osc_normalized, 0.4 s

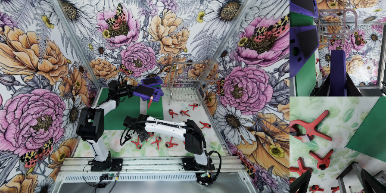R 195 79 97, 24 0 -97, 84 50 21, 92. L 453 101 277, 31 -95 0, -1 0 100, 22. Camera -65 58 796, 65 -1 -76, -1 -100 0

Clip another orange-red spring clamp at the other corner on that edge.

[-0.001, -0.010, -0.120, -0.143, 0.077, -0.092, -0.99, 0.000, 0.000, 0.000, 0.000, 0.000, 0.000, 1.00]
